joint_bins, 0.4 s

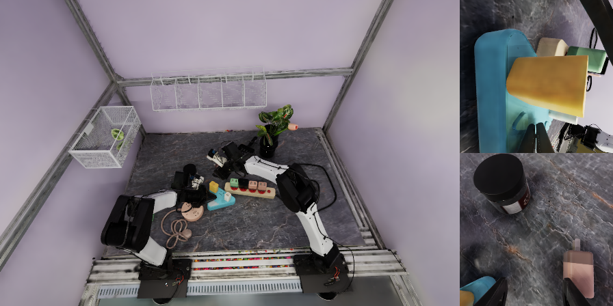R joints 39 131 101 -21 -18 -13, 420 103 65, 27 62 -74, 86 -50 -10, 53. L joints -11 92 36 -5 47 -38, 281 120 52, 19 -79 -58, 14 -57 81, 0. Camera -111 26 876, 62 1 -78, -3 -100 -3

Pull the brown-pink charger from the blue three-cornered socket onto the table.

140 137 175 48 139 143 148 128 128 128 129 128 128 0
